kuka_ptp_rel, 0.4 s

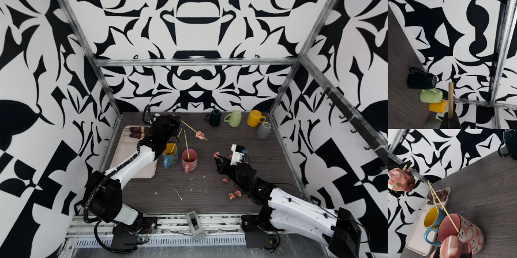R joints 50 50 27 8 18 48, 248 -86 220, 82 51 -24, 24 -71 -66, 17. L joints -26 86 64 9 -7 -86, 445 105 280, 91 -33 -26, 20 -18 96, 3. Camera -128 41 909, 62 -2 -78, -2 -100 1

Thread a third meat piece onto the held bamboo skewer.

R: PTP_REL {A1 5.37, A2 12.32, A3 -1.32, A4 26.49, A5 12.50, A6 3.56}
R: GRIP(13.8)
L: GRIP(0.0)
